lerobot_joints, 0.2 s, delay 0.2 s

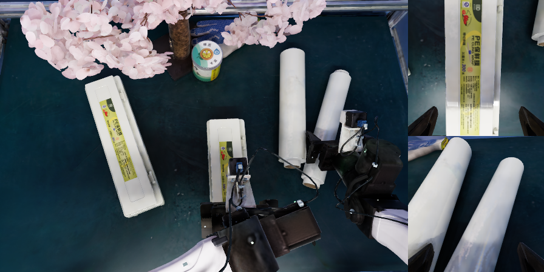R joints -4 87 26 28 -8 -1, 371 -310 53, 82 8 -57, 5 -100 -6, 96. L joints -69 114 101 -67 -20 -69, 197 -65 130, 37 -2 -93, 2 -100 3, 97. Camera 151 3 769, 30 -1 -95, -3 -100 0
{"right_j1.pos": -4.1, "right_j2.pos": 86.7, "right_j3.pos": 25.6, "right_j4.pos": 27.6, "right_j5.pos": -8.1, "right_j6.pos": -1.4, "right_grip.pos": 99, "left_j1.pos": -68.9, "left_j2.pos": 113.7, "left_j3.pos": 100.9, "left_j4.pos": -66.7, "left_j5.pos": -20.4, "left_j6.pos": -69.2, "left_grip.pos": 100}

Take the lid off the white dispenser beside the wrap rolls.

{"right_j1.pos": -4.1, "right_j2.pos": 86.7, "right_j3.pos": 25.6, "right_j4.pos": 27.6, "right_j5.pos": -8.1, "right_j6.pos": -1.4, "right_grip.pos": 99, "left_j1.pos": -69.0, "left_j2.pos": 114.6, "left_j3.pos": 102.0, "left_j4.pos": -69.2, "left_j5.pos": -20.7, "left_j6.pos": -69.9, "left_grip.pos": 100}
